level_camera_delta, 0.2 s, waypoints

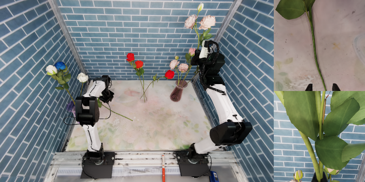R 379 364 641, 0 -10 99, 100 -7 -1, 3. L -219 761 532, 2 100 5, 61 -5 79, 26. Camera 876, 1 76 65, 100 -1 0

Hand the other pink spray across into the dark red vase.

R500501501500500500497 L492522493494497502499
